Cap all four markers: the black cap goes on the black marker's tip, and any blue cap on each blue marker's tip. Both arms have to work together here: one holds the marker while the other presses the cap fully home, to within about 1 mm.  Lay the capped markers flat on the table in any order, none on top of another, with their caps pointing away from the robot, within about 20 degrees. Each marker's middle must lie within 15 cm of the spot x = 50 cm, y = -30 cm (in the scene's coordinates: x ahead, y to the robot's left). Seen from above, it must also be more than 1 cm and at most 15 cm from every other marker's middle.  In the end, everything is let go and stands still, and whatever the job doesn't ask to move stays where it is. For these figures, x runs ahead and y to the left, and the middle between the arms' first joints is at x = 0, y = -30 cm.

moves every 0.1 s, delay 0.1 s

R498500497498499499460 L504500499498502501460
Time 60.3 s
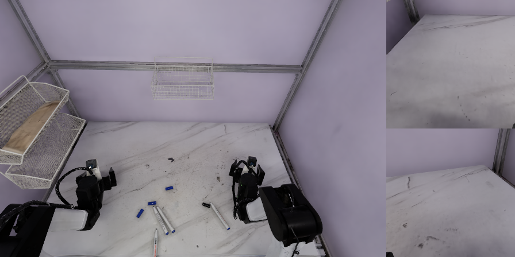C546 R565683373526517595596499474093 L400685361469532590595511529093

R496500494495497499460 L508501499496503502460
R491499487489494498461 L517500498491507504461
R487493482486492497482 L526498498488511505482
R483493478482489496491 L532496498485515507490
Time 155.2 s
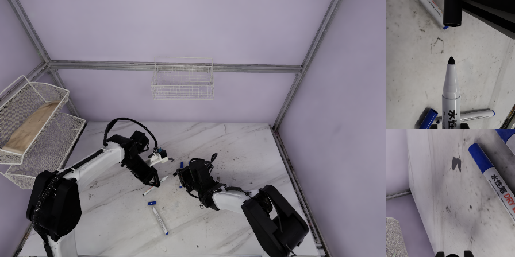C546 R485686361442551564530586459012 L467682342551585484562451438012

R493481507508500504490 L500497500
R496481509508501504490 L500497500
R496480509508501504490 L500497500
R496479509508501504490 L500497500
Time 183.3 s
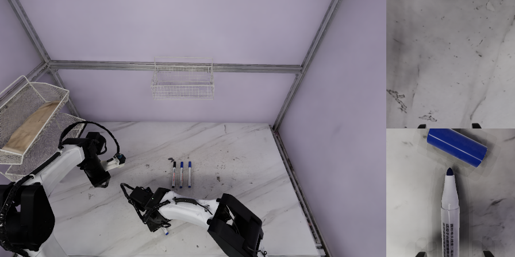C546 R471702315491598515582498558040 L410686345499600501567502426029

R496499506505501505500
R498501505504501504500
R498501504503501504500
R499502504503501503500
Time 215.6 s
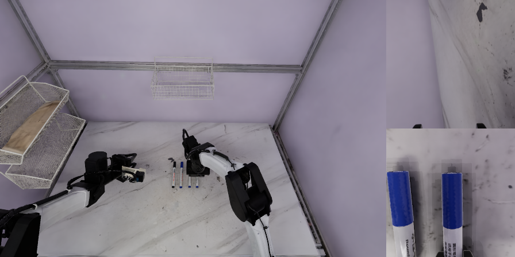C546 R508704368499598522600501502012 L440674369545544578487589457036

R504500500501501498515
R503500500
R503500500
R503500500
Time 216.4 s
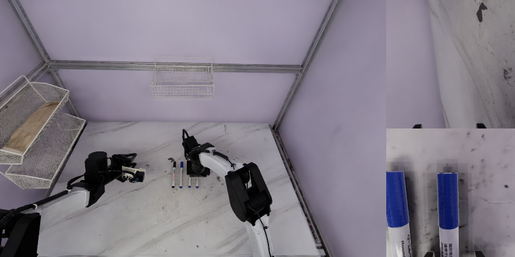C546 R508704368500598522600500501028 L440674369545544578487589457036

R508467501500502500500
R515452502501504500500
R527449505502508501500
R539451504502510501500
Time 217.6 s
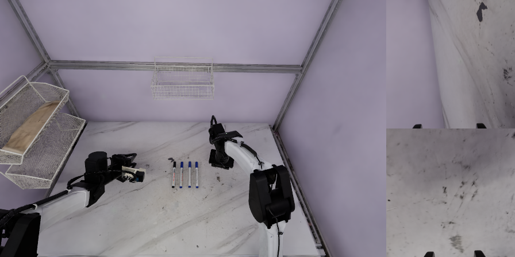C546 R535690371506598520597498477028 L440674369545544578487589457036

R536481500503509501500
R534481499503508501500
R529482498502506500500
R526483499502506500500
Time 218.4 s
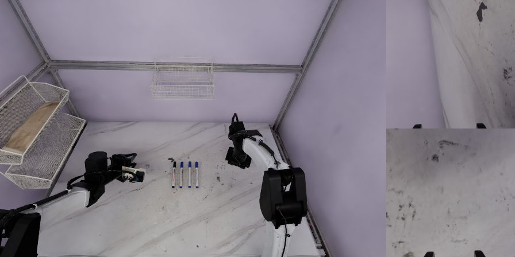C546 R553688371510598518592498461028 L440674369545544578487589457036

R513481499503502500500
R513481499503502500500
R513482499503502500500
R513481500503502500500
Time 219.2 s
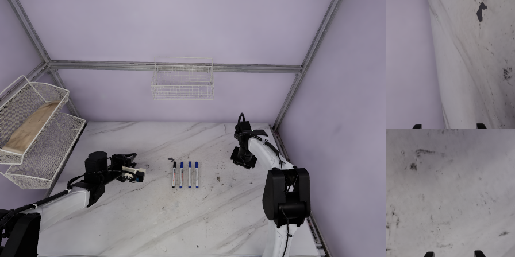C546 R559688371511598517590497457028 L440674369545544578487589457036

R503481501504500500500
R503481501504500500500
R504481501504500500500
R504481501504499500500
R503481501504499500500
R503481501504500500500
R504481501504500500500
R504481501504500500500
R503481501504499500500
R503481501504500500500
R504481501504500500500
R504481501504500500500
R503481501504499500500
R503481501504500500500
R504481501504500500500
R504481501504500500500
R504481501504500500500
R504481501504500500500
R503481501504500500500
R504481501504499500500
R503481501504499500500
R503481501504500500500
R504481501504500500500
R504481501504500500500
R504481501504500500500
R504481501504500500500
R503481501504500500500
R503483501504500500500
R502488502
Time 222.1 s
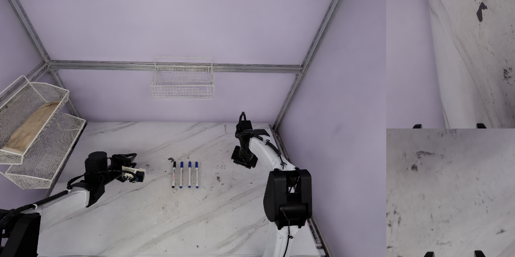C546 R559685371511598519590498457028 L440674369545544578487589457036

R502494502
R502496501
R502496502
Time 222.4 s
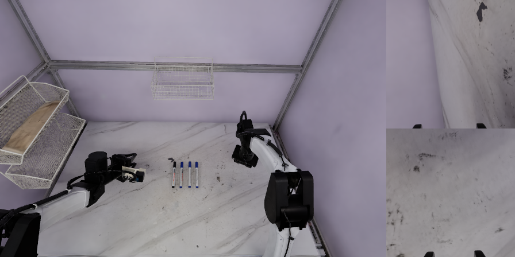C546 R559684371511597520590499456028 L440674369545544578487589457036

done
